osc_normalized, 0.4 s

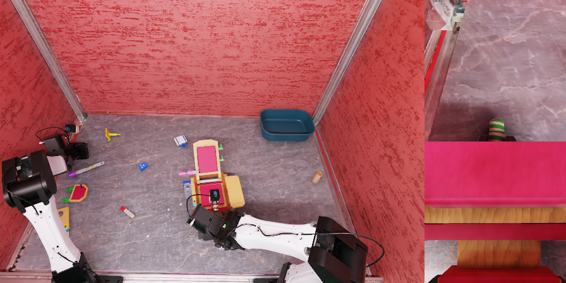R 191 -83 54, 50 8 -87, 15 -99 0, 72. L 538 498 19, 84 4 -54, 5 -100 1, 11. Camera -117 -55 872, 63 -1 -78, 1 -100 2

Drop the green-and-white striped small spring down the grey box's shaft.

[-0.005, -0.002, -0.002, 0.000, 0.000, 0.000, -0.44, 0.007, 0.004, 0.012, -0.003, -0.004, 0.000, 0.92]
